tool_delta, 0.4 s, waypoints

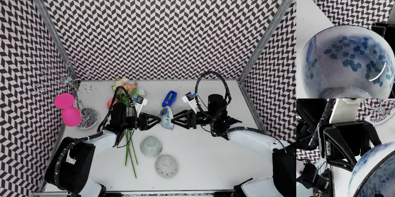R 109 643 394, -98 17 5, 15 68 71, 48. L 33 680 418, 96 15 23, 27 -71 -65, 44. Camera 873, -1 78 62, 100 1 0

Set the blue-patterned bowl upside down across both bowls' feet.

R502512462495503505512 L498504497502497502456
